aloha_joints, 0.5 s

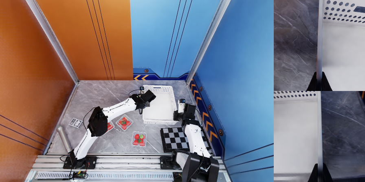R joints -14 61 35 -21 -11 -6, 300 -348 130, 69 3 -72, -4 -100 -7, 8. L joints -53 134 122 -48 -28 -49, 399 -105 132, 64 -8 -77, 0 -99 10, 8. Camera -132 -66 892, 65 1 -76, 1 -100 -1
[-0.929, 2.337, 2.121, -0.838, -0.480, -0.852, 0.08, -0.246, 1.068, 0.602, -0.368, -0.200, -0.102, 0.09]

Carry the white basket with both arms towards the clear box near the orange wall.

[-0.941, 2.369, 2.039, -0.754, -0.513, -0.861, 0.01, -0.270, 1.163, 0.499, -0.183, -0.230, -0.137, 0.01]
